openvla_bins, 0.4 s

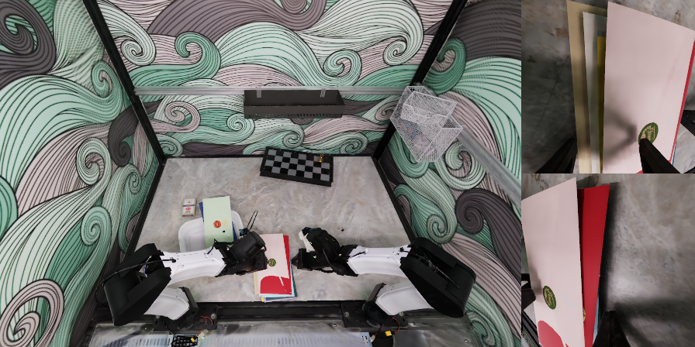R 127 330 877, -59 35 73, 81 31 50, 0. L -9 330 859, 39 38 84, 90 -34 -27, 59. Camera 890, 0 -66 -75

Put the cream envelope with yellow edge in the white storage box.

128 128 128 128 128 128 0 138 128 129 128 128 128 169
